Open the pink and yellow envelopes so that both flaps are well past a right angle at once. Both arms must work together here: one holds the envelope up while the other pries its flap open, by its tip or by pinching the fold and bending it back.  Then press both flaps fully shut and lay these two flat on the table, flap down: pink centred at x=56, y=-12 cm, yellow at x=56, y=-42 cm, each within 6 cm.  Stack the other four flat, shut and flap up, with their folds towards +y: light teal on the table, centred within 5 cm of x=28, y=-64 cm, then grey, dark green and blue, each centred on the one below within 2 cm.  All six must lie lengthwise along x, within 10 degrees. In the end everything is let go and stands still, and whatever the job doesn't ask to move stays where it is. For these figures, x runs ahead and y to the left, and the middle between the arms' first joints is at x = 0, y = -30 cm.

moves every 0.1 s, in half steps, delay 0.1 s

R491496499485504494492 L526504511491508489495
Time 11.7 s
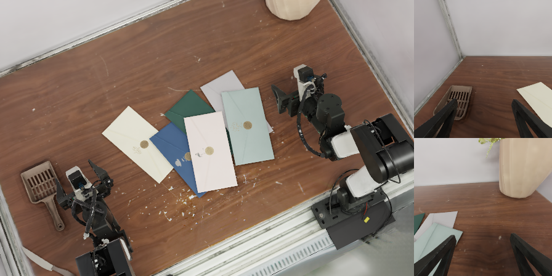C572 R560837397458535583590505543090 L416830332447520582585508553091

R481494496471506489492 L551506522485516477495
R473486496462508485488 L576504532479522470493
R479496495456512483492 L585508539477524467495
R495530487452514481495 L571526528474520467500
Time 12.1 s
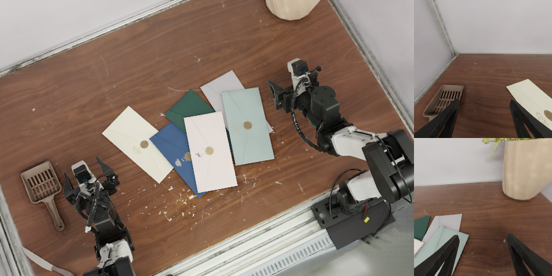C572 R554829398459542581590507543077 L425827337457528586590503544083

R499550477446516479491 L571538521468518465495
R496542475445516478492 L576534520468520462500
R494522484458512483495 L563516518477516471500
R492518487458512483491 L568510522479518470495
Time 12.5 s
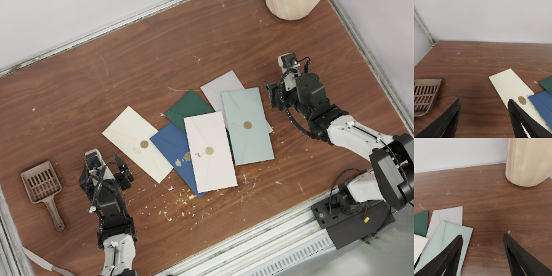C572 R551832397466563570592508537069 L436832341472545585594494534078

R494528481454514479492 L574512521477518467500
R494526481461512482495 L562506520481516472500
R491518481460512484492 L567506523479518470500
R494520478457514481492 L574516521474520467500
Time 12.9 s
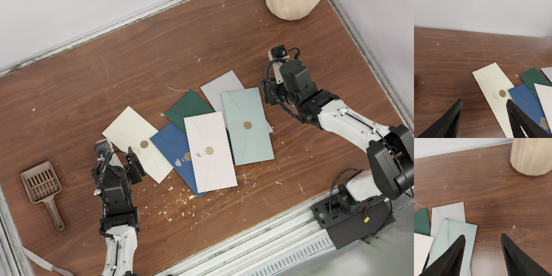C572 R548835395474577558594507532057 L445832344485555582595485528074

R493514485464512484495 L566516518478518472500
R491516481461512482491 L572512520478520469491
R494520474458512480492 L578512521476520468491
R495516479464510482500 L565508519480518473495
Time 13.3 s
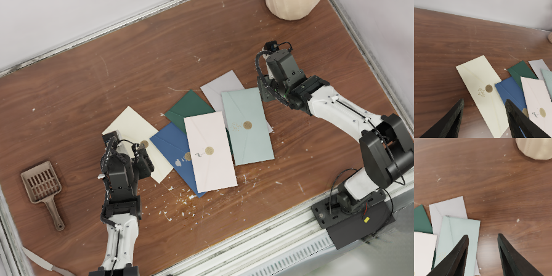C572 R544836395483589543596506526045 L456834349503566575594473519066

R494518478461510482492 L574506521479520470495
R497522473455512480492 L578508519476520468500
R495518477463508483495 L569506517480518473500
R494524471460508484492 L575504519478520469500
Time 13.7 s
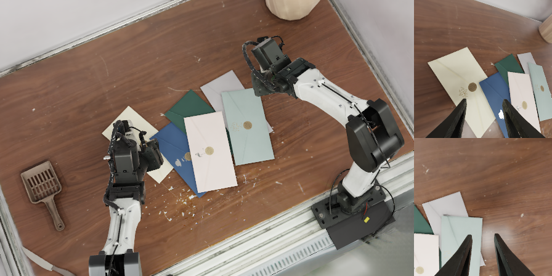C572 R542838395491595528598503521036 L466836353519571568592463514061

R495530462454508482492 L579506517476522465500
R494524471462508485495 L567504516481518472500
R497522470462508485494 L576506515478520469491
R506518465462506485494 L584506513474522467491
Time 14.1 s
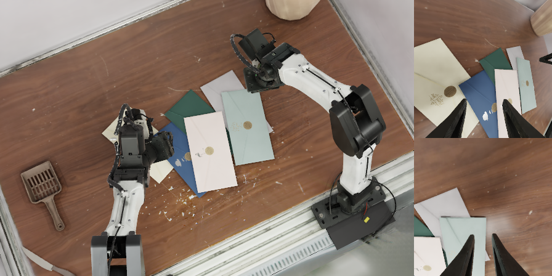C572 R540842394497599515598500518028 L474837355532573560588453510057

R503510472469506488500 L570502516480518473495
R506508475477504491500 L576504515478520469495
R511504474483502493500 L581506511474524467495
R510500480489502495500 L567504513478520472500
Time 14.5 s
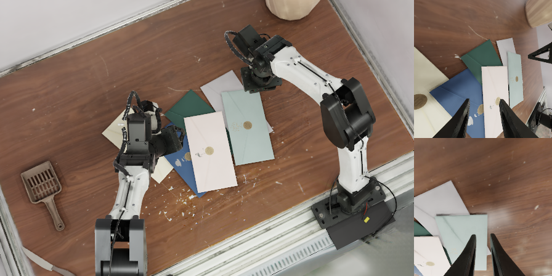C572 R540843393501600505599498516024 L484838360547573549581442507048

R505500486492502497500 L575506512478522469500
R504500488492502497500 L583506508474524467500
R503500492494500498500 L570504508478520472500
R502502494 L570506506478518472491
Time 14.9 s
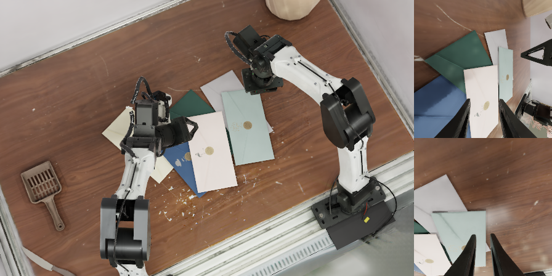C572 R541843391502600503599497516024 L494840365561570537574433505048

R501504496 L563506501479516475491
R501504498 L561506507479516475495
L557506506482516477500
L542504496484512481500
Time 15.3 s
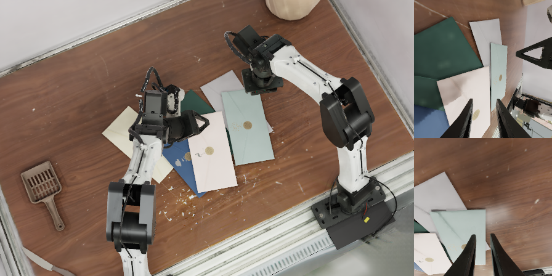C572 R541843391503600501599497516024 L502842367570566528567426505040

L536502494484510484500
L532500496486510485500
L533500499486512485500
L531502498486512485500
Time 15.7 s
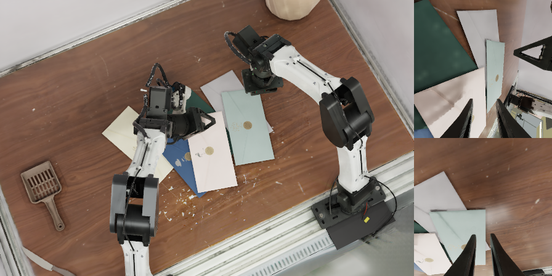C572 R541843391503600501599497516024 L506842368575563523563423506040

L529504494486510485500
L530504492486510485500
L529504494488510486500
L523500495488510489500
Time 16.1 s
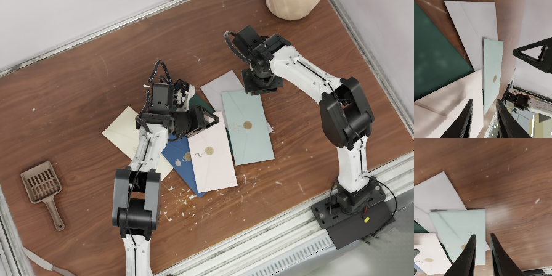C572 R541843391503600501599497516024 L508844369578560518559420507040

L519498491491508491500
L513496489492506494500
L511498488493504495500
L511498491495504497500
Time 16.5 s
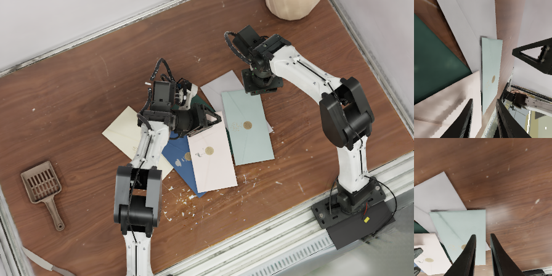C572 R541843391503600501599497516024 L509844369579559516558419508040

L511498491496504495500
L510498493496504495500
L508498496
hold
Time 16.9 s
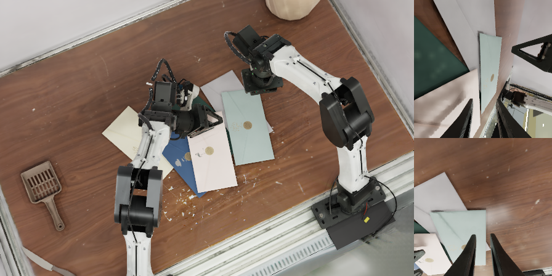C572 R541843391503600501599497516024 L510843368581557514557418508040

hold
hold
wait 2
R503508495500500500494 L500502500
R507516493500500500494 L503502500
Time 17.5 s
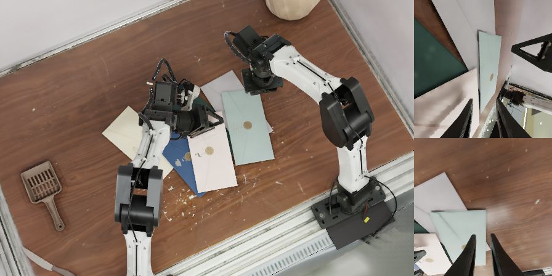C572 R541844391503600502599497516021 L511843368581557513556418509040

R511528488500498500491 L506504499
R511532488500498500494 L507504497
R505528493 L508504499
R499524502 L508506499
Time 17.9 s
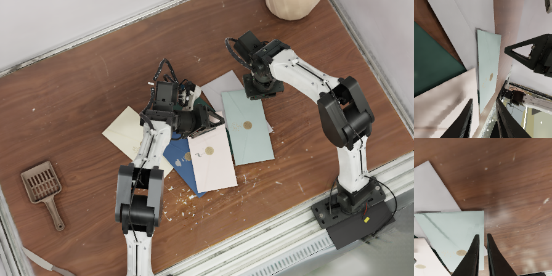C572 R542849389504600500599496517013 L512843367581557513556418508040

R497514505 L506506499
R498516503 L504508498
R500518500 L502510497
R502520497 L502510497
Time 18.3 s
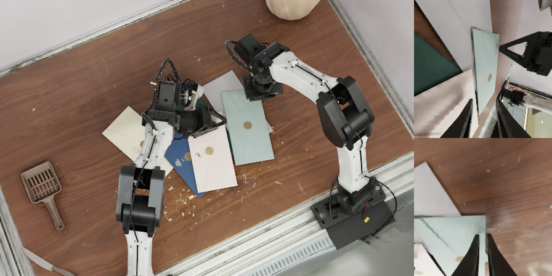C572 R541851390502600502599497517013 L513843367582556513556417507040

R503518495 L505512493
R502516497 L507514493
R503514495 L507514493
R505512493 L506514495
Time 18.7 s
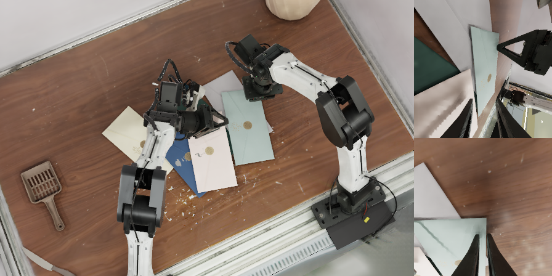C572 R541852390502600503599498517013 L515843367582556512556417507040

R505512493498500496493 L504512498498494503500
R505510493498500496493 L502512497498494503500
R505510493497500498491 L500512497498494503500
R506508495 L498510499499494504500
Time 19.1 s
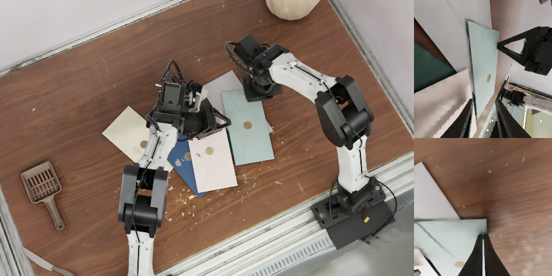C572 R541852390502600502599498517000 L516844366582556512555417507040

R505506496 L496508499499494504500
R502504497 L496508499499496504500
R501504496 L494506498
R502504497 L493506500
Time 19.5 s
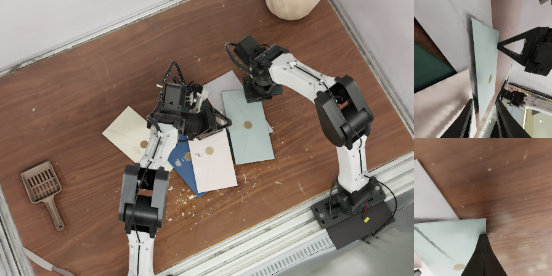C572 R542853390502600502599497517000 L516844366582556512556417508040

R502504497 L496506499
R502504497 L496502499
R502502497 L499496502
R502502497 L499494502
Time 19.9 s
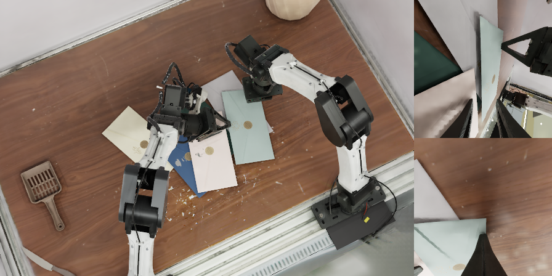C572 R542853390502600502599497517000 L516846366581558513557418509040

R502502497 L500492503
R502502497 L499492502
R502502497 L499492502
R502502497 L499492502
R502502497 L499492502
R502484497 L487474498
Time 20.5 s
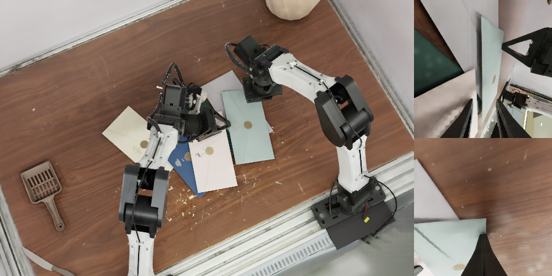C572 R542853390502600502599497517000 L516846366581558513557418509040

R502468497 L473458496
R501456498 L476460495
R500446500 L482466497
R493446510505500503500 L490482500
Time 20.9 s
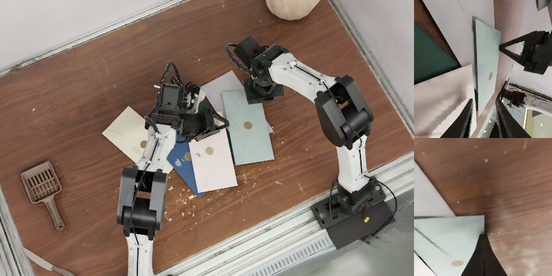C572 R543852387505600498598495517000 L514842365580558513557419510040

R488444516508500506524 L496490499
R487444518510500507524 L497490500
R486440520511500508518 L496490502
R486440520511500508500 L498488503
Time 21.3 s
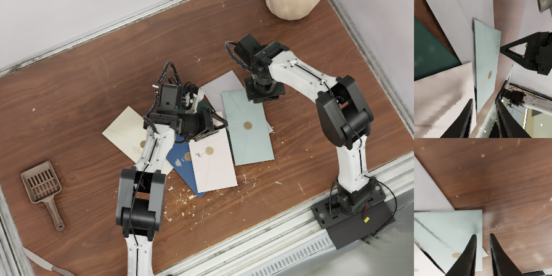C572 R544850387506600497598494517023 L513842365580558512558419510040

R486438520511500508500 L498488503
R486436520513500509500 L498492503
R486440520513500509500 L500494500
R486444520513500509500 L502496501
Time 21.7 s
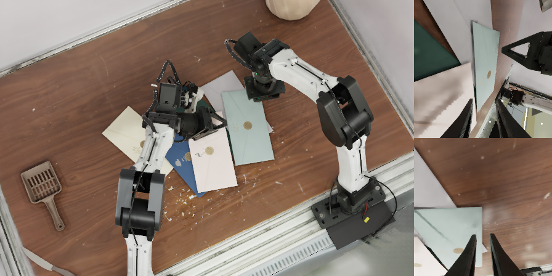C572 R544848387507600496598494517023 L513841365581558513557418509040

R485446521515500510500
R484448523515500510500
R485450521515500510500
R484450523515502510500
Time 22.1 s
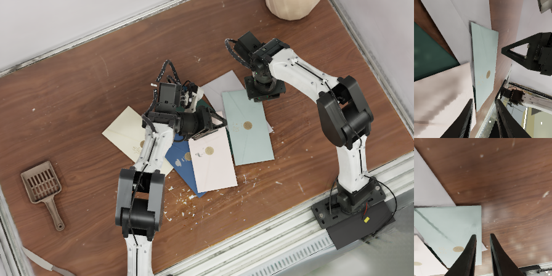C572 R544847387507600496598494517023 L513841365581557513557418508040

R486454520515502510500
R490468515510502507500
R497488505
hold
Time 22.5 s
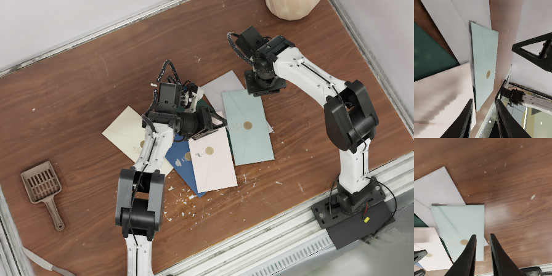C572 R542840389502600502599497517023 L513841365581557513557418508040

R501508498
R501508498
R501508498
R501508498
R501508498
R501508498
R501508498
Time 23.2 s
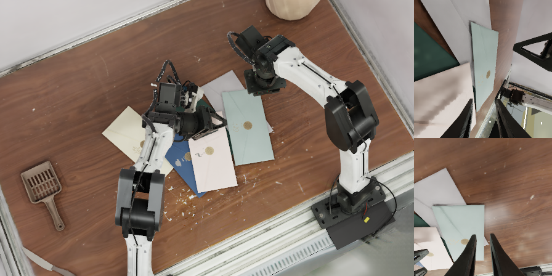C572 R542840389502600502599497516023 L513841365581557513557418508040

R501508498
R501508498
R501506498
R501504498
hold
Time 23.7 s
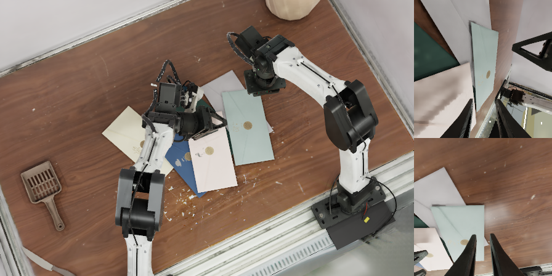C572 R542841389503600501599497516023 L513841365581557513557418508040

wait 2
R503516500500500500495
R506530499500500500495 L502502501
R507548497500500500491 L503502502
R506552499500500500493 L504504501
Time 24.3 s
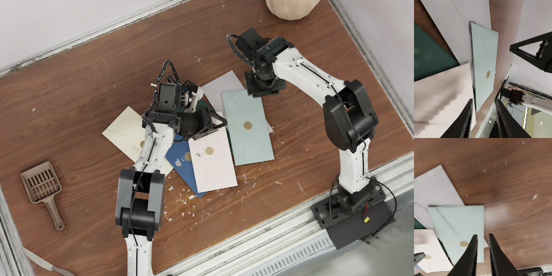C572 R543844388504600500599496516017 L513841365581557513557418509039

R499538504 L502504501
R496532509 L502506501
R496528509 L503508502
R497526508 L504508501
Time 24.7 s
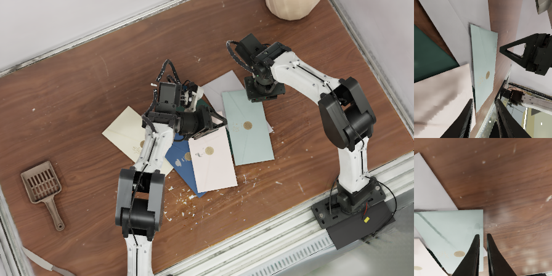C572 R543850388504600500599496516013 L513841366581557513556418508039

R499526504 L504510501
R498522506 L506512499
R499522504 L507512500
R499516504 L506514499
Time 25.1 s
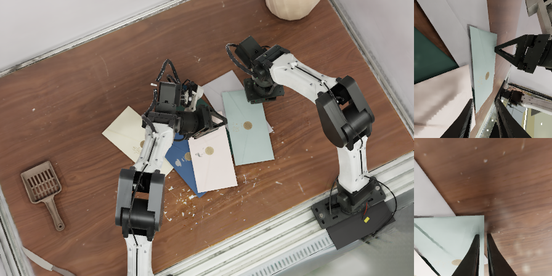C572 R543853388503600500599497516013 L513841366581557514556418508039

R500514503 L508516499
R500516503 L511516498
R500516503 L511518498
R500516503 L511520498
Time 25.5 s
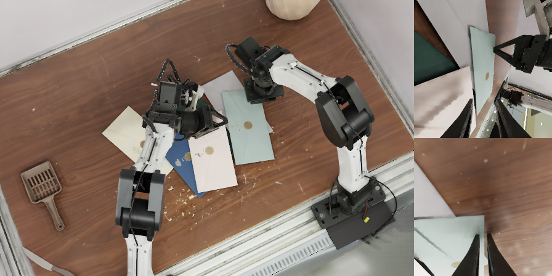C572 R543853388503600501599497516013 L514840366581557514556418508039

R500516503502500501494 L510522500
R500516503502500501494 L508524499
R504514505503500500491 L508524499
R505516503501500498495 L506524499
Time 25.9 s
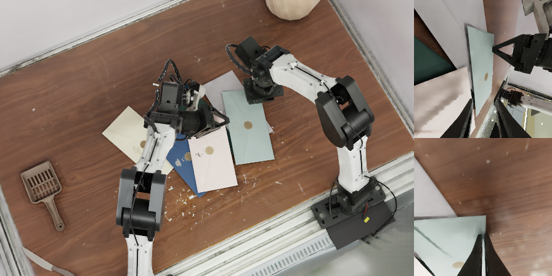C572 R542853388502600501599497516000 L515840367581556514556417507039

R503514502 L504526498
R503514502 L504526498
R503514502 L504526498
R503514502 L504526498
R503514502 L501526498
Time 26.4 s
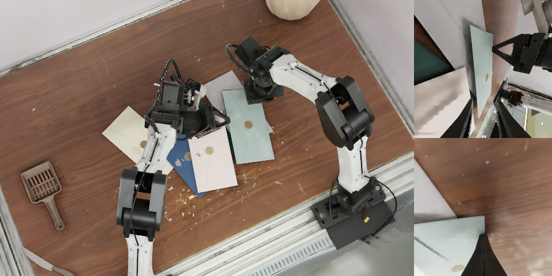C572 R542853388502600501599498516000 L515840367581556514556417507039

R503514502 L498522499
R503514502 L498514499
R503514502 L498504499
R503514502
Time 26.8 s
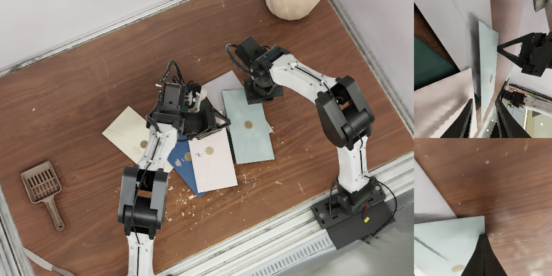C572 R542853388502600501599498516000 L515843366581557513557418509039

R503514502
R503514502
R503514502
R503514502
R503514502 L508508499
R503514502 L516520499
R503514502 L533518502
R503514502 L545520503
R503514502 L548520502497502500494
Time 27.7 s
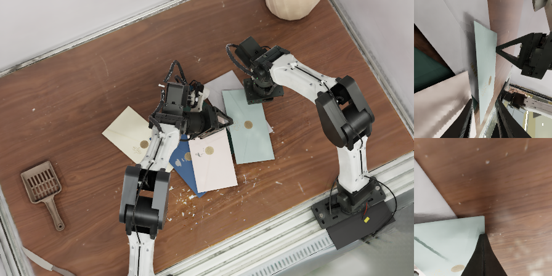C572 R542853388502600501599498516000 L519844366581557513557418508039

R503514502 L546514508500500500494
R503514502 L526500511501498498485
R503514502 L513490509501498498488
R504510501 L507480507503500500480
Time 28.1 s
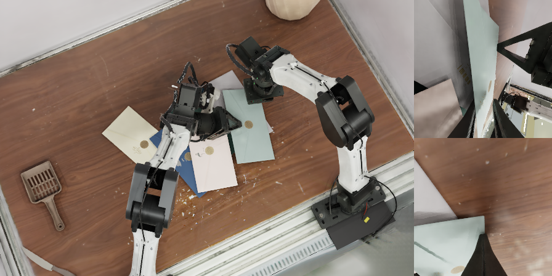C572 R542853389502600501599497516000 L524846366580558512558419510020

R504506501 L509474509504500498486
R507494500500500500514 L510470507504500498483
R508482499500500500506 L514468505504502498491
R529464494500500500507 L512468504504500498495
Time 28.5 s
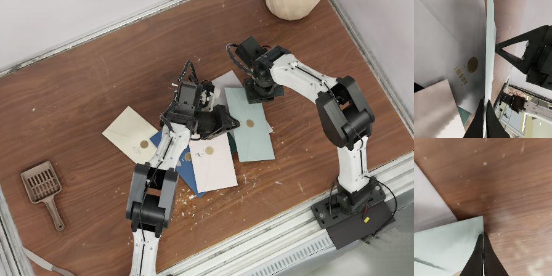C572 R544853389504600502599496515008 L525843368583555511555417509003

R541448487 L508478499
R560434484500498500512 L501476491
R563422488503496502509 L498466489
R557424489503494502505 L497460488501500506498
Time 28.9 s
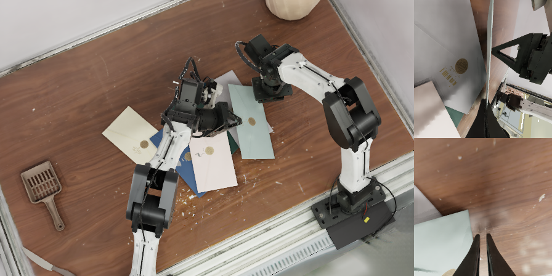C572 R552847388504600501599496513016 L526841368582556512555417508002

R543440489503494502500 L495460487
R538452488502494501507 L495456489
R534458487500494500507 L496454492
R533458489502494501500 L497450493
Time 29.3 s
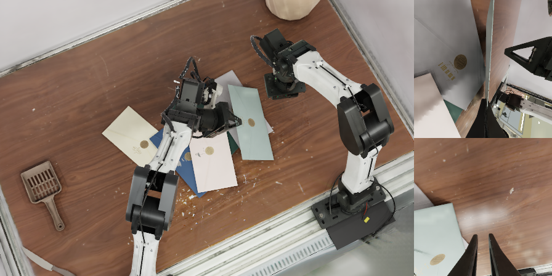C572 R557844387504600500599496513023 L526840367581557511556418511002

R527458490502494501500 L498450496507500500498
R523460489503494502500 L500448497507500500498
R520462492503494502500 L500446500508500499498
R520464492 L501448498508502499498
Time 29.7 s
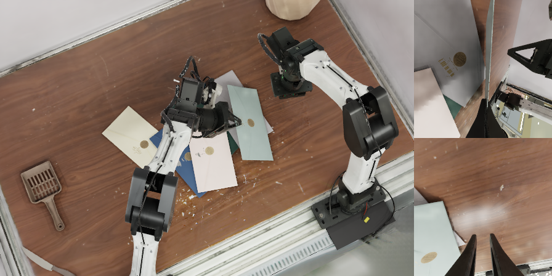C572 R561842387504600500599496514023 L526838366581558511557419511002

R520462492 L501448498508502499498
R516464492 L501450498508502499499
R510466493 L501452498508502499498
R507470493 L501454498508502499498
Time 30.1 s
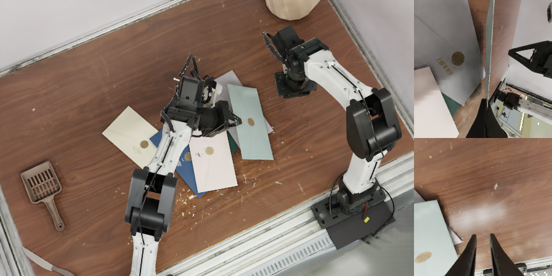C572 R563841387504600500599496515023 L526837366581558511557419512002

R505472493 L501456498508502499498
R505472493 L501458498508502499498
R505472493 L501458498508502499498
R503476495 L502462501510502497499
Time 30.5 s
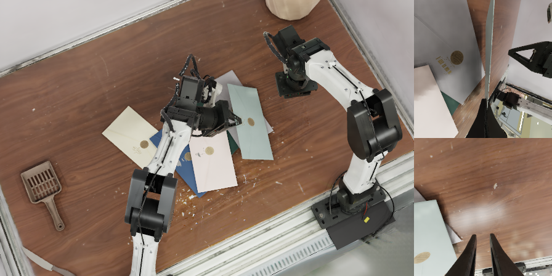C572 R563839387504600501599496515023 L526835366581558511557419511002

R502484497 L502474501508502499499
R500496497 L501492498
L501504498
L501508498
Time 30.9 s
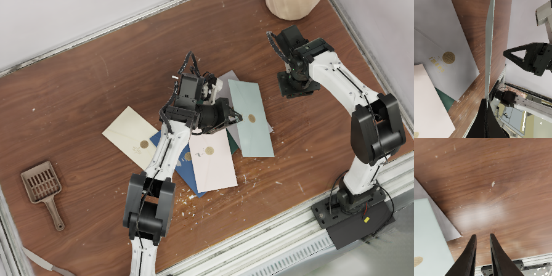C572 R564837386503600502599496516023 L526830367581557513557418508002

L501508498
L500508500
L500508500
L500508500
L500508500
L500508500
L500508500
R504472501500494500500 L528502505500496497499
R510442500499486502500 L558496512499492494499
R514414500500478503500 L582490517499488492499
